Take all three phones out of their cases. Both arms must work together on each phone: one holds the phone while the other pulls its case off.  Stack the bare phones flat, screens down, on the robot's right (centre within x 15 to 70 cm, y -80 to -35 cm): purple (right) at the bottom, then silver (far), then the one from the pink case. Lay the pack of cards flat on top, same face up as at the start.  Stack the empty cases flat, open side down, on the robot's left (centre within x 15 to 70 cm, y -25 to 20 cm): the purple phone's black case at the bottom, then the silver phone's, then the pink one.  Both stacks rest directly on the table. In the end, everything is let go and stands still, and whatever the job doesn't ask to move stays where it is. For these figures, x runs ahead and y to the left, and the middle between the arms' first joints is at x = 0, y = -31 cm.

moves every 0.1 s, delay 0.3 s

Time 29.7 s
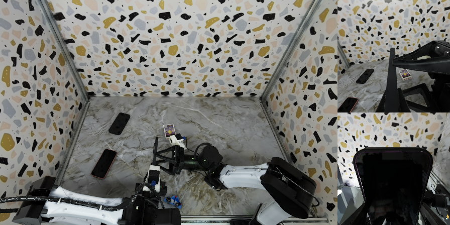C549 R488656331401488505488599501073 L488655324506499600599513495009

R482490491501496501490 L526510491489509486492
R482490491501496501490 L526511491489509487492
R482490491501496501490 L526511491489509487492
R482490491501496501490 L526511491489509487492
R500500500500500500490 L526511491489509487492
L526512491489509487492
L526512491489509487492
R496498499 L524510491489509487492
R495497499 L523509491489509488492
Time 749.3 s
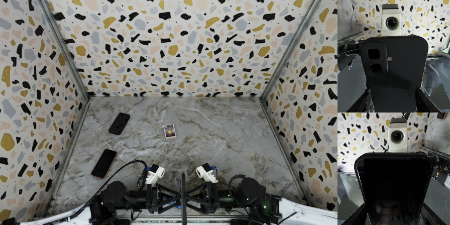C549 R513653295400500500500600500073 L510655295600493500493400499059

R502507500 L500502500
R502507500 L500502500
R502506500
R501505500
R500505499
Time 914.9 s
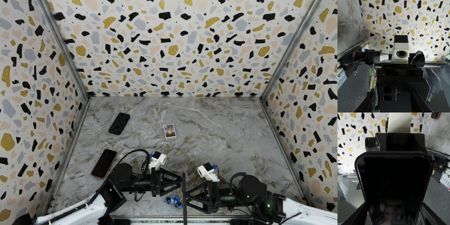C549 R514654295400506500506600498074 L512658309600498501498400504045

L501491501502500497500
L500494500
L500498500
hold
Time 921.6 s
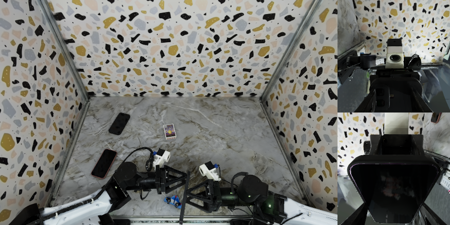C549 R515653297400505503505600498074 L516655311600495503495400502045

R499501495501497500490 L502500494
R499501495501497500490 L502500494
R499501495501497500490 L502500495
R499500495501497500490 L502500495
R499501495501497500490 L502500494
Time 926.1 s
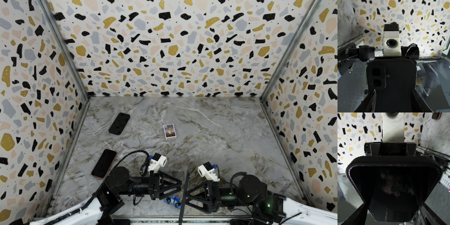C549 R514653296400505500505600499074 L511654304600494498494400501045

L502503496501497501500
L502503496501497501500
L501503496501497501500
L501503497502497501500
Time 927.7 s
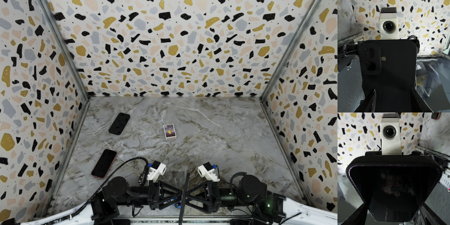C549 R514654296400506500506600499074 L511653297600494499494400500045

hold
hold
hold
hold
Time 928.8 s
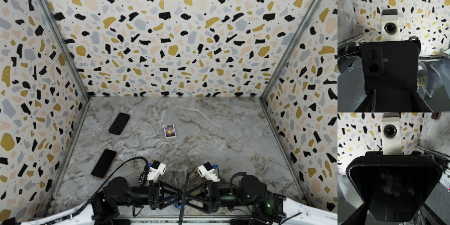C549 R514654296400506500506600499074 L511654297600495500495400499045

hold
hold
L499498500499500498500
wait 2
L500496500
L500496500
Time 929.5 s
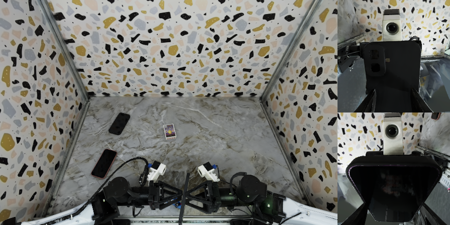C549 R514654296400506500506600499074 L511655297600495500495400499045

L500498500
hold
hold
hold
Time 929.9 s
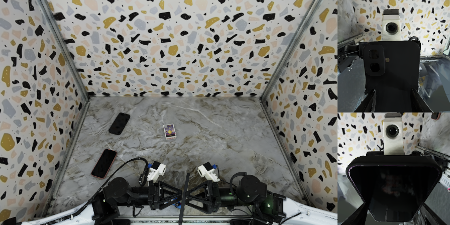C549 R514654296400506500506600499074 L511654297600494500494400500045

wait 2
R499500500 L501501500
R498500500 L502501500
R498500500 L502500500
R498500501
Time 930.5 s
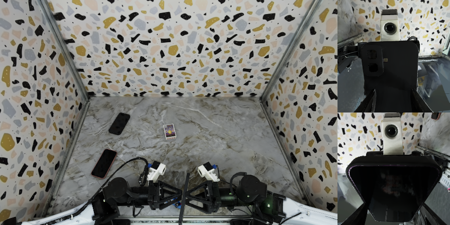C549 R514654296400506500506600499074 L511654297600494501494400500045

R498500502 L500498500
R498500502 L500497500
R498499501 L500497500
R499498501 L500498500
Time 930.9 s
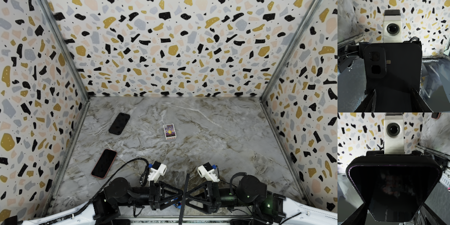C549 R514654295400506499506600499074 L512655297600495500495400500045

R499498501 L500498500
R500497501 L500498500
R500498500
hold
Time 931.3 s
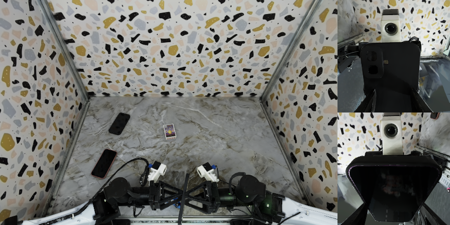C549 R514654295400506500506600499074 L512655297600494501494400500045

hold
R499499500 L501498500
R498499500 L502498500
R498499500 L502498500
L502498500
L502498500
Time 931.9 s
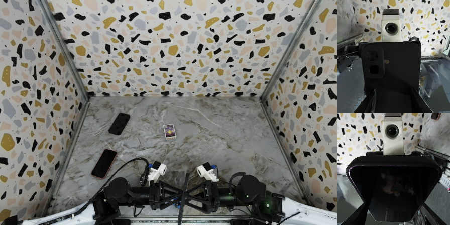C549 R514654296400506500506600499074 L512654297600494501494400500045

L502499499
L501498500
L501498500
L501499499
L501499499
hold
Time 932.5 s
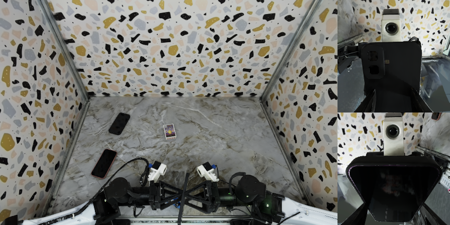C549 R513654296400506500506600499074 L512654297600494501494400500045

L501499500
L501499500
L501499499
L501499499
R498499499 L502498500
R497499499 L504498500
R497498499 L504498500
R497498499 L503498499
R497498499 L503499499
R497498499 L503499499
R497498499 L503499499
R497498499 L503499499
R497498499 L503499499
R497498499 L503499499
R497498499 L503499499
R497498499 L503499499
R497498499 L503499499
R497498499 L503499499
R497498499 L503499499
R496498499 L504498499
R495498499 L505499499
R495498498 L505498499
R495498499 L505498499
R495498499 L505498499
R495498498 L505498499
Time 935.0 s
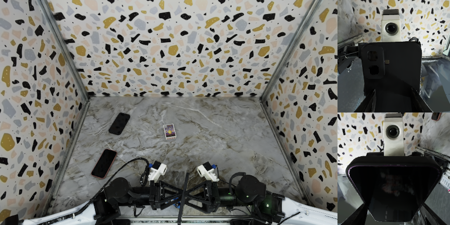C549 R513654296400505500505600499074 L512654297600494501494400500045

R495498498 L505498499
R495498498 L505499499
R495498498 L505499499
R495498498 L505498499
R495498498 L505498499
R495498498 L505498498
R495498498 L505498498
R495498498 L505498499
R495498498 L505499499
R494498498 L506498498
R493498498 L507498498
R493498498 L507498498
R493498498 L507498498
R493498497 L507498498
R493498497 L507498498
R493498497 L507498498
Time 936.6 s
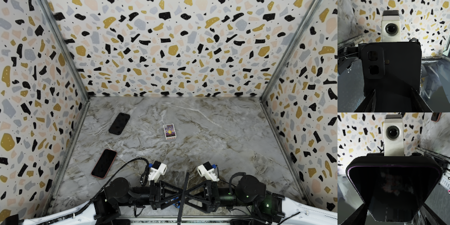C549 R513654296400506501505600499074 L512654298600494502494400500045

R493498497 L506498497
R493498497 L506498497
R493498496 L506498497
R493498496 L506498497
R493498496 L506498497
R493498496 L506498497
R493498496 L506498497
R493498496 L507498497
R492498496 L508498497
R491498496 L509498497
R491498496 L509498497
R491498496 L509498496
R491498496 L509498496
R491498496 L509498496
R491498496 L509498496
R491498495 L509498496
R491498495500497501490 L509498496
R491498495500497501490 L509498496
R491498495500497501490 L509498496
R491498495500497501490 L509498496
R491498495500497501490 L509498495
R491498495500497501490 L509498495
R491498495500497501490 L509498495
R493498495500497501490 L506498495
R496498494500497501490 L504498495
R498497494500497501490 L501499495500503500500
R500498495500497501490 L499499495500503501500
R502498495500496501490 L497499495
R504498495500497501490 L495500496
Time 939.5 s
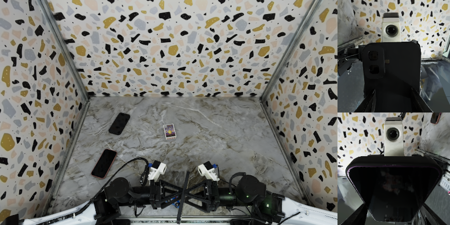C549 R514654297400506503505600499074 L512654299600494503494400500045

R504499496 L496500496
R503501496 L497502497
R502502497 L498503498
R502503497 L498503499
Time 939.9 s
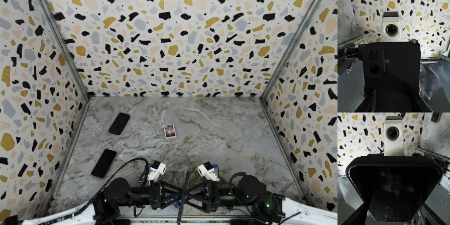C549 R514654296400505502505600499074 L512654298600494502494400500045

R502503497 L498503499
R502503497 L499503499
R502504497 L499502500
R501504499
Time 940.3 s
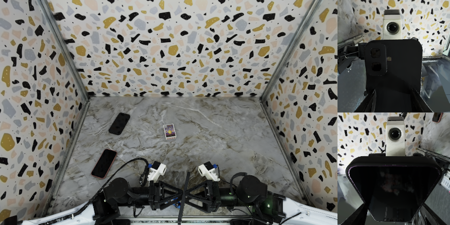C549 R514653296400504502504600499074 L512654297600494501494400500045

R501505500
R500505501
R500504501 L500498500
R500503501 L500497500
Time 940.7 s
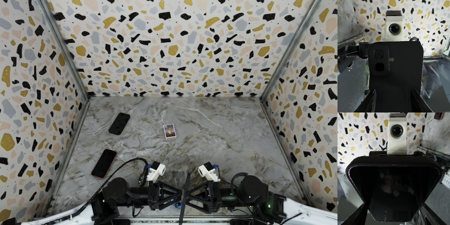C549 R514653295400504500504600500074 L511655297600495501495400500045

L500497500
L500497500
L500497500
L500497500
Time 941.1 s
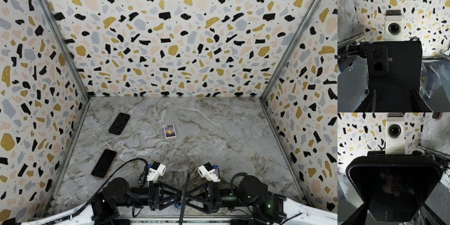C549 R514654295400505500505600499074 L511655297600495501495400500045

L500497500
hold
hold
L497501500
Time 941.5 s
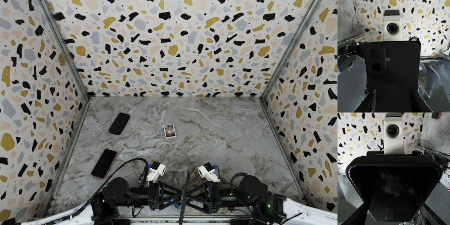C549 R514654295400505500505600499074 L511654297600495501495400500045

L493501500
L491502500
L490505500
L493509499
L494513499498501503500
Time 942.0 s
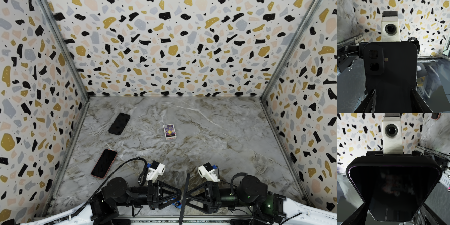C549 R514654295400505500505600499074 L510653297600494501494400500045

L493514499498502504500
L494514499498501503500
L497516499497501504500
L500517498497502504500
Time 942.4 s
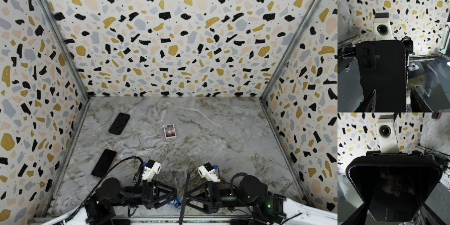C549 R514654295400505500505600499074 L507651297600491502491400497045

L501518499496502505500
L501517499497501504500
L501517500496501504500
L501515500497500504500
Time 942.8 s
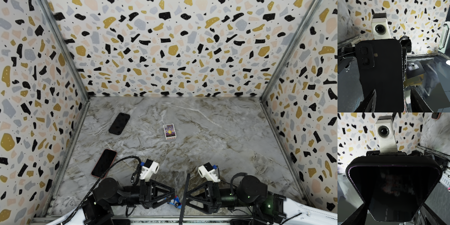C549 R514654295400505500505600499074 L506650297600490501490401497045

L500511500498500503500
L500506500
L500503500
hold
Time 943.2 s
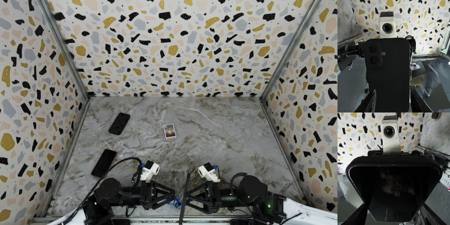C549 R514654295400505500505600499074 L506653297600493501493400499045

hold
hold
hold
L500498498
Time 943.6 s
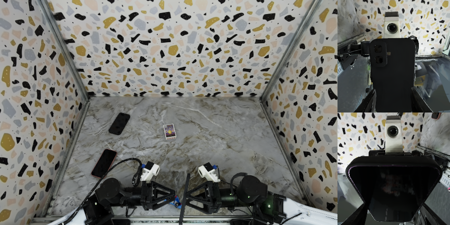C549 R514654295400505500505600499074 L506655297600495501495400500045

L500498495
L500499493
L501500494
L501500496
L501501496
L501500496
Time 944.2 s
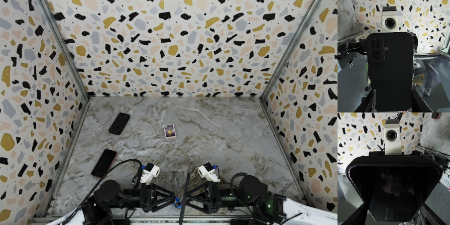C549 R514654295400505500505600499074 L506654295600494499494400499045

L501500496
L501500497
L500499497
L500499497
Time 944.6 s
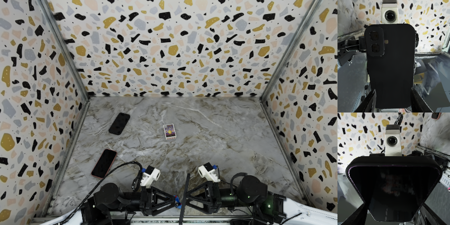C549 R514654295400505500505600499074 L506654292600494498494400500045

L500498497
L501498497
L501498497
L500497497
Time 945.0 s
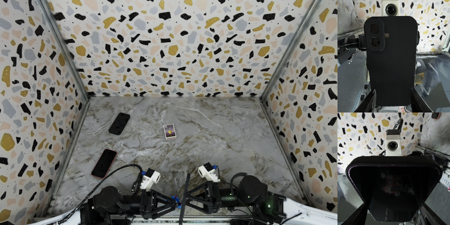C549 R514654295400505500505600499074 L506655290600494499494400501045

L500496497
L500495497
L500496497
L500495497
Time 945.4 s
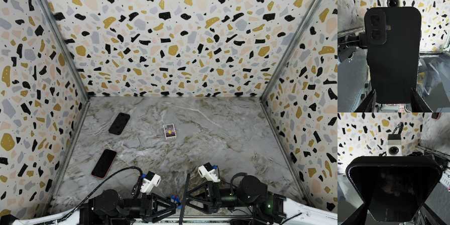C549 R514654295400505500505600499074 L506655287600495498495400501045

L500494497502498499500
L500494497
L500493497
L500492496
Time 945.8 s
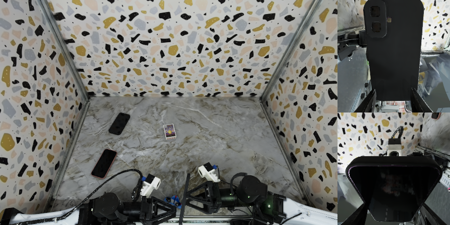C549 R514654295400505500505600499074 L506655285600495498495400501045

L500492496501498498500
L500491498501498498500
L499491501501497498500
L499491503502497498500
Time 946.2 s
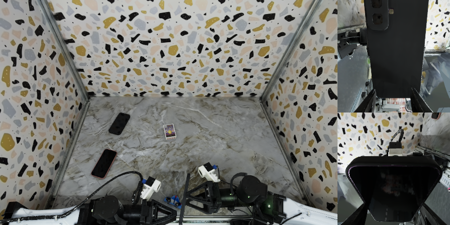C549 R514654295400505500505600499074 L507656283600496498496400501045

L499491503502498498500
L499491502502499498500
L499490501
L499491500
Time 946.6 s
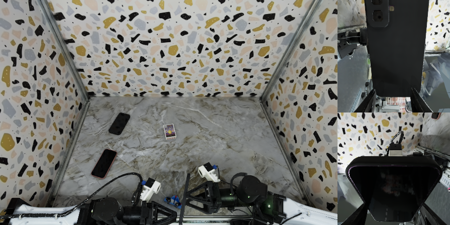C549 R514654295400505500505600499074 L507656282600496499496400501045

L500490500
L500491501
L500493500
L500497500
